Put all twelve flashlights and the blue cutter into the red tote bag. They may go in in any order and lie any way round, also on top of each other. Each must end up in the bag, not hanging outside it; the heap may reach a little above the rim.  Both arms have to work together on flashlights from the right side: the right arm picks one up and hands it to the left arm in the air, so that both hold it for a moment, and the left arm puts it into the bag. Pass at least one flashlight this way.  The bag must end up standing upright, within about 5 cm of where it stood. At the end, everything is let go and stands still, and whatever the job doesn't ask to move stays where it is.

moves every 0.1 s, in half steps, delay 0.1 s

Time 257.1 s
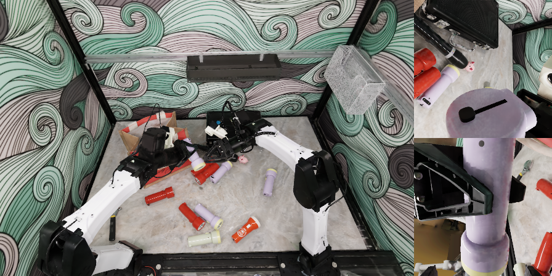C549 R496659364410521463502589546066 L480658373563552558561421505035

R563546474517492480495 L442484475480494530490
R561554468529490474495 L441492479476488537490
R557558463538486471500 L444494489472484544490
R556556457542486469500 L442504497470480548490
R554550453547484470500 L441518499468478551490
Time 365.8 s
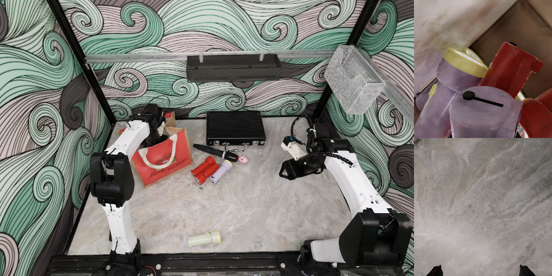C549 R569681361470591528591519537058 L438692403492596528596515478036

L509518477474518491490
L508520472473516490490
L508520472473516490490
L509520477474516488490
L509520474474514488490
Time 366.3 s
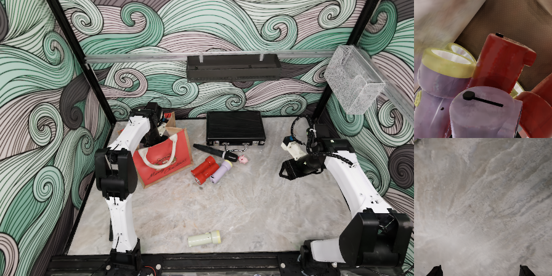C549 R569681361470591528591519537058 L439695402496598517594510466036

L508516476478510489490
L507516478482506491490
L503514480486504492490
L503514480488502493490
L504514481488500493490
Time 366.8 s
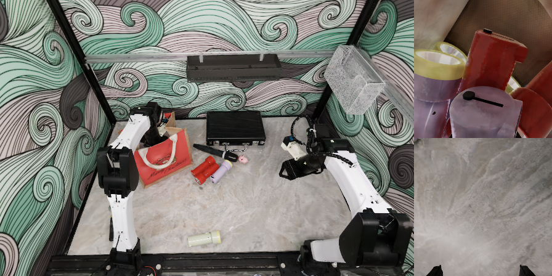C549 R569681361470591528591519537058 L439696402498599513592507461036

L503512482488500493490
L503512482489500495490
L503512485491500496490
L502512487491500498490
L501512488493500500490
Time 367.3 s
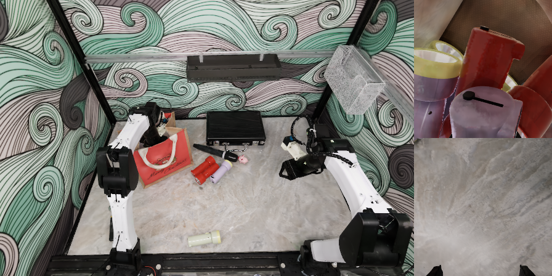C549 R569681361470591528591519537058 L440696401501599511592503461036

L500510490494500501490
L499510492
L498510493
L498510493
L498508493
L498508493
L498508493
L498508493
L496506495
L496506495
L496506495
L496506495
L496506495
L496506495
L496506495
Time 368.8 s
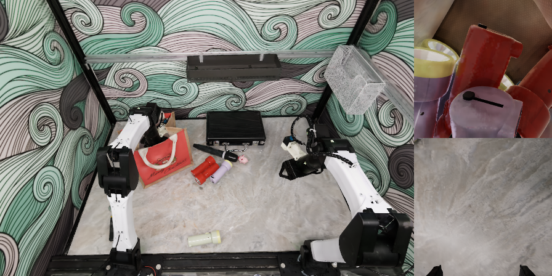C549 R569681361470591528591519537058 L440696400502599510592502461036

L496506495
L496506495
L496506495496498502516
L496506495496498502516
L497504498497500500514
L508498503
L511486513508500496500
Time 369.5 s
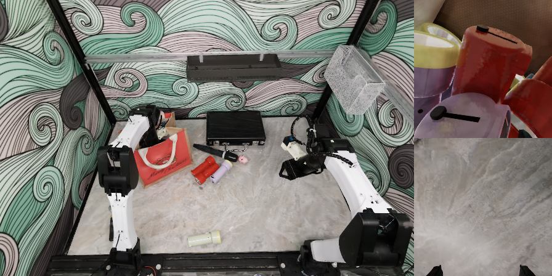C549 R569681361470591528591519537058 L437699398498600504593503462051

L514480515511500495500
L512470521524492498500
L510460527536482502500
L509448531546474501500
L507438538552468503500
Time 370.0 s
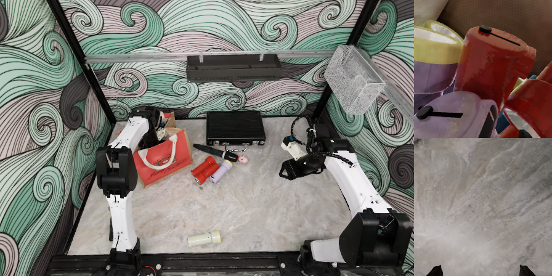C549 R569681361470591528591519537058 L437699398496599510594507467051

L505426544558464503500
L501418553564462504500
L501400560566460504500
L499384559566458504500
L496352564563456502500
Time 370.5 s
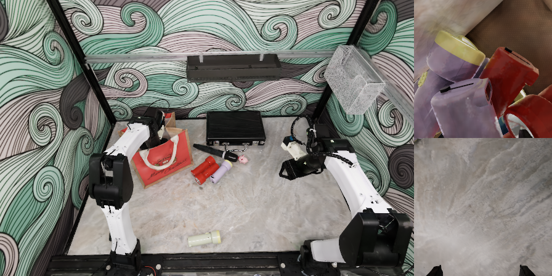C549 R569681361470591528591519537058 L439691402489593535598515491051

L488328563560454499500
L485350551548464498500
L478338533538468498500
L477338508526470499500
L493332475515482503500
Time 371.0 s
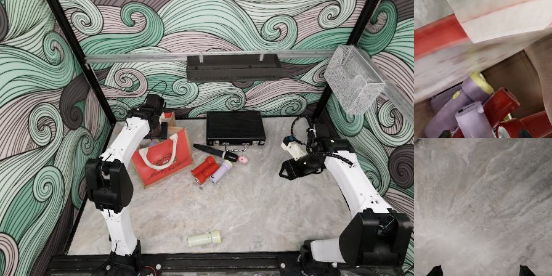C549 R569681361470591528591519537058 L440669409485585550599512509051

L511354441503496510500
L520424408484508515500
L520470401476516519500
L509492413477516521500
L509488417483520520500
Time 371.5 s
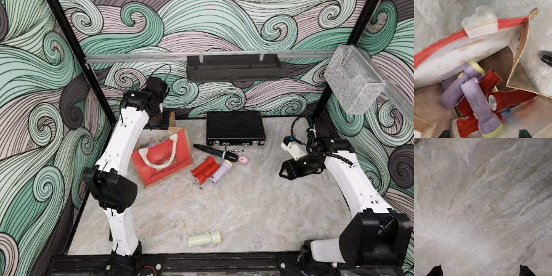C549 R569681361470591528591519537058 L448655397486588545599515501051

L509480417489524519500
L513476415493530517500
L515476419497532515500
L516484425498532513500
L519490430496534512500
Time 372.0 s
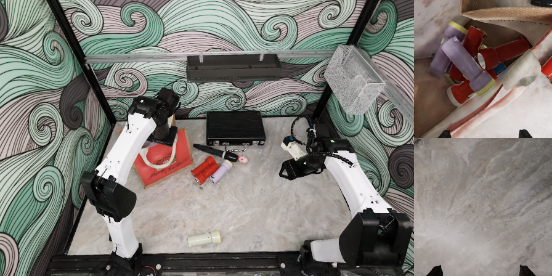C549 R569681361470591528591519537058 L455659380486593533595522478051

L520496433497534510500
L522500437497534508500
L521504434498534506500
L524506436499536504500
L521502448500532503500
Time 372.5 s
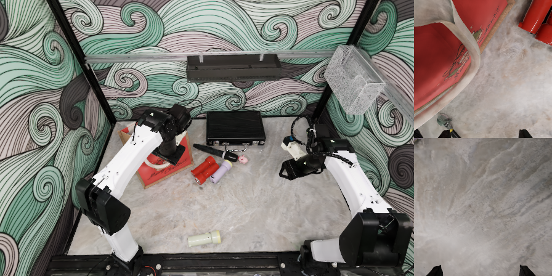C549 R569681361470591528591519537058 L461666364486596524585524454051

L524502453503532500500
L527506453503532500500
L526508455504530498500
L530510452502532497500
L530514455504532495500
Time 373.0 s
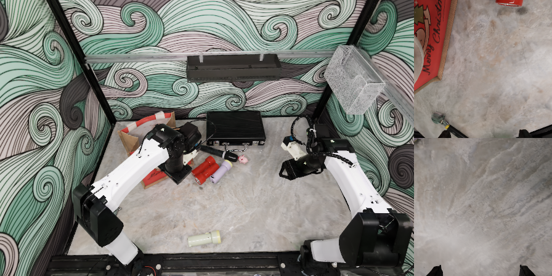C549 R569681361470591528591519537058 L467672351488598517572521434051

L528512458504530495500
L532514456502532494500
L535516456502532491500
L532516459502530491500
L535518456502532491509
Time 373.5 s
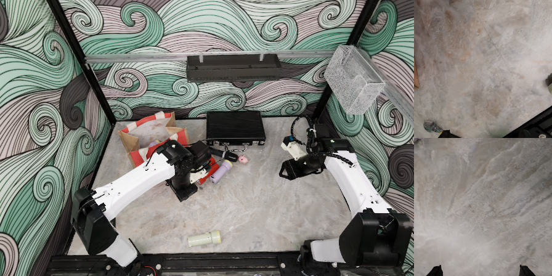C549 R569681361470591528591519537058 L473681338489599511556515419051

L536520454503534490509
L534516460503530490505
L535518459501532488500
L540520460499532487500
L537520460499530487500
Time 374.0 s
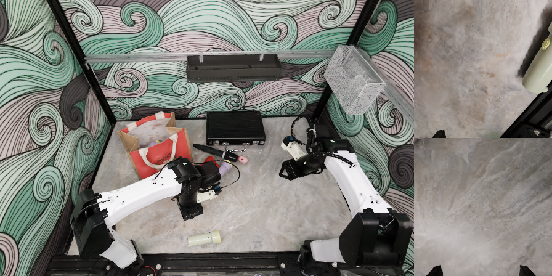C549 R569681361470591528591519537058 L479690325491599505535508407059

L538518461501530486500
L536514467501528486500
L535512473501524486500
L533508479502520484500
L528504488503516485500
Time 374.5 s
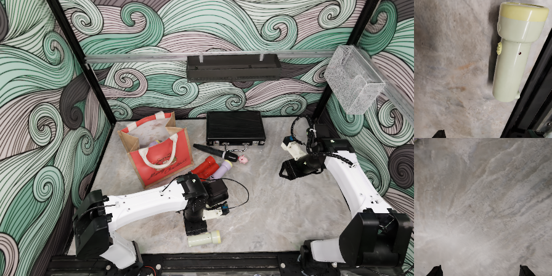C549 R569681361470591528591519537058 L483695317493600501520503402059

L523502492504514488500
L522498497504512488500
L520498497504510488500
L520500497504510491500
L518500496504510491500
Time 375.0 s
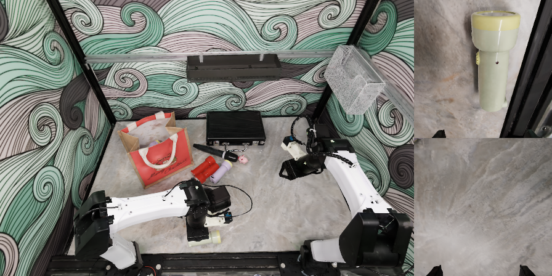C549 R569681361470591528591519537058 L485697313495600499513500401059

L520500497504510491500
L516500499503508492500
L514496505503504492500
L511494508505502494500
L510494510505502494500
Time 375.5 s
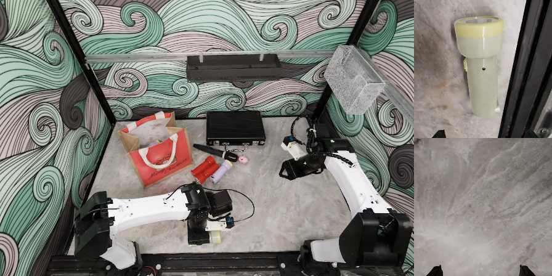C549 R569681361470591528591519537058 L486698311497600498510499400059

L510494510506502495500
L510494510506502495500
L507494510506502495500
L506494509505502496500
L504494508
L502494507
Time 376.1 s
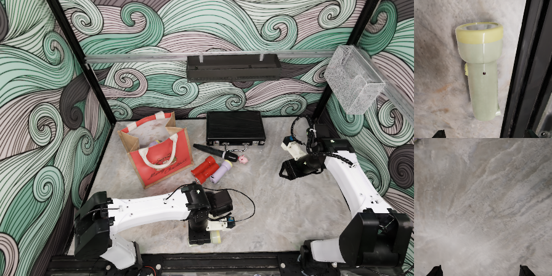C549 R569681361470591528591519537058 L487698311498600499508499400059

L502494504
L502494504
L502494501
L502496501
L502496501
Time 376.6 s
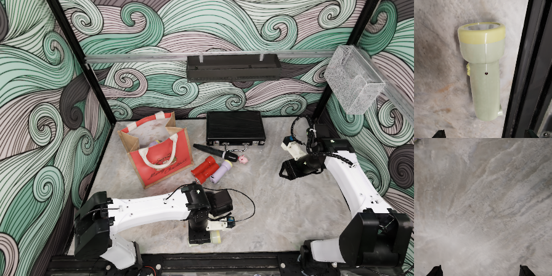C549 R569681361470591528591519537058 L487698312498600500508500400059

L502496501
L502496501
L503496500
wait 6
L514528501500496500500
L526552502500492500500
L533572502500490500500
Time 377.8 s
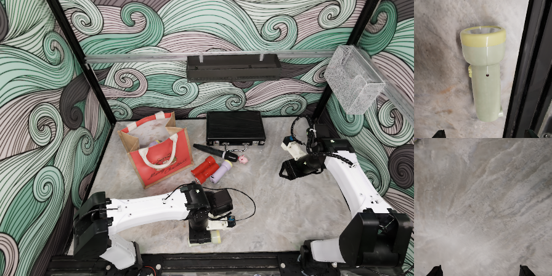C549 R569681361470591528591519537058 L490698312501600501509501400059

L523572499498490503500
L513570499496490505500
L508562499498492503500
L504562498499494504500
L498560496498494506500
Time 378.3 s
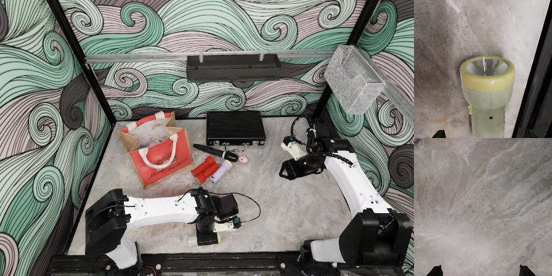C549 R569681361470591528591519537058 L494708313502600501512501401059

L498552496498496506500
L495540496498496506500
L492538494498496506500
L488540493497496508500
L486544492497498508500
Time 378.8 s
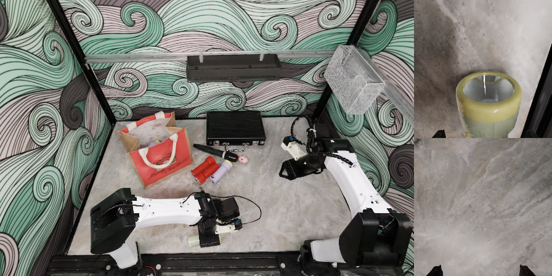C549 R569681361470591528591519537058 L495712313503600502513502401059

L485544494496498509500
L485542494497498508500
L486536495497498508500
L485532494497498508500
L485528494496498509500
